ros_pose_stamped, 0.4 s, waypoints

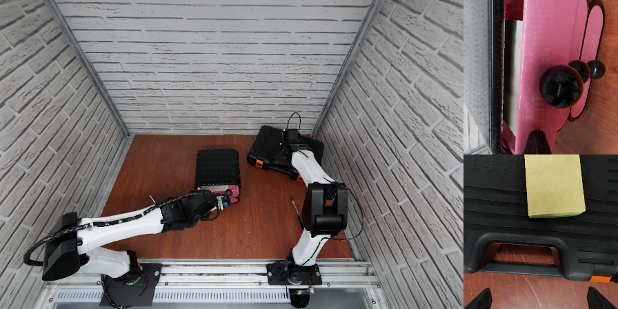R 446 -336 145, 49 -23 -84, -32 -95 7, 76. L 249 39 169, 75 -16 -64, -66 -14 -74, 0. Camera -116 -56 882, 63 -1 -78, 0 -100 1
right_pose: {position: {x: 0.4464, y: -0.3357, z: 0.1453}, orientation: {x: 0.949, y: -0.145, z: 0.270, w: 0.079}}
right_gripper: {position: 0.0764}
left_pose: {position: {x: 0.2490, y: 0.0393, z: 0.1685}, orientation: {x: -0.661, y: 0.620, z: -0.362, w: 0.216}}
left_gripper: {position: 0.0000}

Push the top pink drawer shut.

right_pose: {position: {x: 0.3475, y: -0.2792, z: 0.1569}, orientation: {x: 0.922, y: -0.149, z: 0.350, w: 0.074}}
right_gripper: {position: 0.0637}
left_pose: {position: {x: 0.2852, y: 0.0317, z: 0.1633}, orientation: {x: -0.652, y: 0.630, z: -0.365, w: 0.213}}
